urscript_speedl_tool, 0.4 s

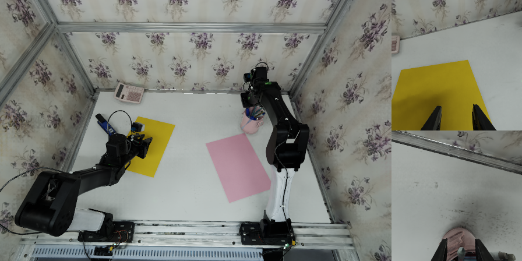R 255 731 670, 2 84 54, 98 -13 17, 30. L -211 763 482, 40 41 82, 90 1 -44, 32. Camera 868, 0 82 57, 100 -1 0

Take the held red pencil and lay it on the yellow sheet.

speedl(in_tool([0.001, 0.000, 0.001, 0.00, 0.00, 0.00]), a=5) # right
rq_move(182) # right
speedl(in_tool([0.000, 0.000, 0.000, 0.00, 0.00, 0.00]), a=5) # left
rq_move(164) # left
